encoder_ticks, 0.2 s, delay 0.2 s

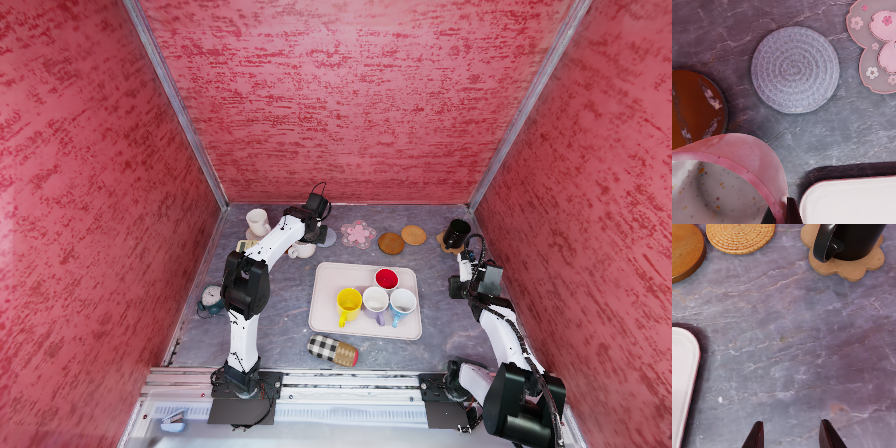R joints -15 61 32 -19 -11 -11, 294 -356 111, 70 -1 -72, 0 -100 0, 32. L joints -24 116 102 -52 -8 -13, 451 127 135, 42 -4 -91, -16 -99 -3, 7. Camera -149 37 928, 64 1 -76, 1 -100 0
1876,2736,2417,1836,1923,1922,32,1778,3367,3213,1454,1961,1901,7

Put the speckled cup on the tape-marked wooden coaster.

1876,2736,2417,1836,1923,1922,31,1870,3454,3335,1412,2012,1964,0
